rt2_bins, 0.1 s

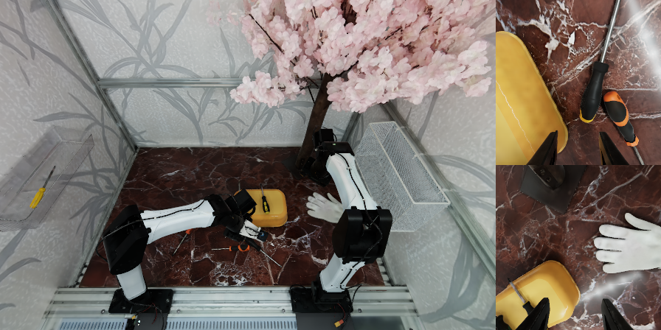R 384 -307 195, 31 1 -95, -53 -83 -18, 49. L 216 -47 83, 10 -32 -94, -87 43 -24, 40. Camera -125 -60 888, 64 0 -77, 0 -100 0

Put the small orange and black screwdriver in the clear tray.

0 128 128 126 124 129 141 120 123 132 126 124 136 139 144
